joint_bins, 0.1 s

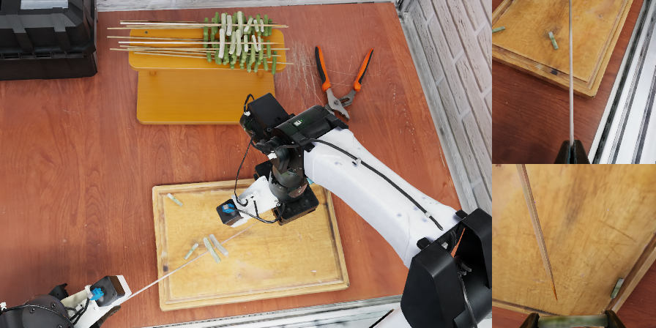R joints 32 97 76 -71 1 -83, 253 -154 108, -5 -4 -100, 91 40 -6, 46. L joints -67 25 20 -40 -5 -5, 90 122 105, 35 -62 -71, -87 -49 0, 1. Camera -4 -5 872, 40 -11 -91, -5 -99 10

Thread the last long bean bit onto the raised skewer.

129 127 127 129 128 129 122 128 128 128 128 128 128 0
